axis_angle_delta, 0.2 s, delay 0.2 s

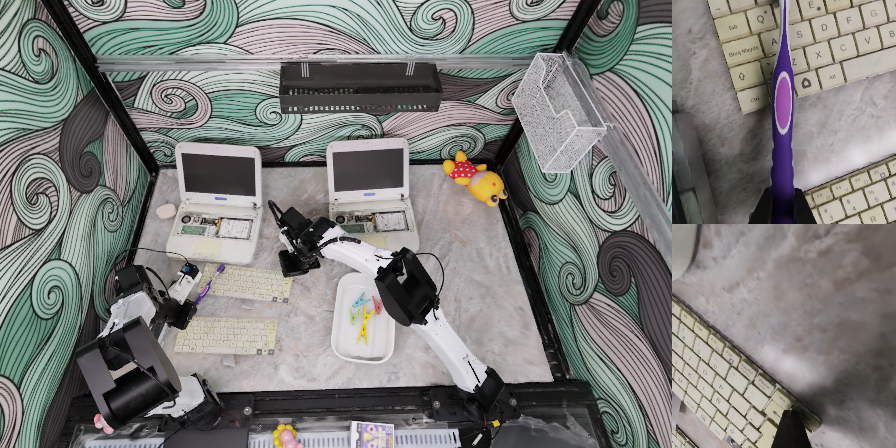R 345 135 16, -2 42 -91, 34 -85 -40, 0. L 242 383 32, 33 -20 -92, -42 -90 5, 13. Camera -111 33 987, 53 -3 -84, -3 -100 1

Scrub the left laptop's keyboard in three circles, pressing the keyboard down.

right position: -0.6 -0.9 -1.6; rotation: -0.87 0.48 -0.15 3.3
left position: 0.2 -0.4 1.4; rotation: 0.41 -0.26 -0.88 8.5; gripper: 1.1
